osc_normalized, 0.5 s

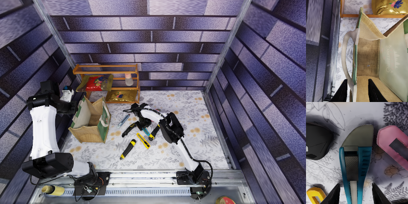R 330 7 16, 0 -1 -100, 58 -81 0, 51. L 300 400 300, 49 10 -87, 8 -99 -8, 32. Camera -136 -59 880, 64 0 -76, -1 -100 0

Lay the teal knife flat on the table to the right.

[0.001, -0.006, 0.008, 0.003, 0.001, -0.006, 1.00, 0.000, 0.000, 0.000, 0.000, 0.000, 0.000, 0.31]
